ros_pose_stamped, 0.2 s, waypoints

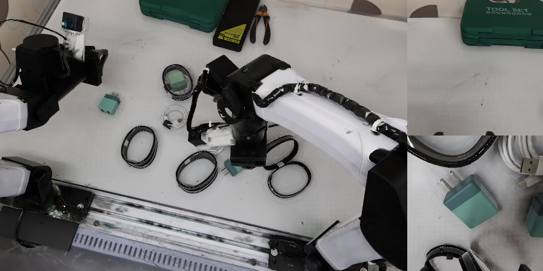R 179 -117 88, 1 -11 -99, 99 15 -1, 61. L 339 274 120, 90 -8 -42, -8 -100 1, 27. Camera -85 -81 698, 42 10 -90, 22 -98 0
right_pose: {position: {x: 0.1787, y: -0.1166, z: 0.0882}, orientation: {x: 0.649, y: 0.759, z: -0.039, w: 0.040}}
right_gripper: {position: 0.0614}
left_pose: {position: {x: 0.3393, y: 0.2743, z: 0.1202}, orientation: {x: 0.843, y: -0.032, z: 0.537, w: 0.026}}
left_gripper: {position: 0.0273}

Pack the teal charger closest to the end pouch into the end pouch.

right_pose: {position: {x: 0.1737, y: -0.1029, z: 0.0880}, orientation: {x: 0.571, y: 0.821, z: -0.009, w: 0.013}}
right_gripper: {position: 0.0618}
left_pose: {position: {x: 0.3394, y: 0.2742, z: 0.1204}, orientation: {x: 0.843, y: -0.032, z: 0.537, w: 0.026}}
left_gripper: {position: 0.0280}
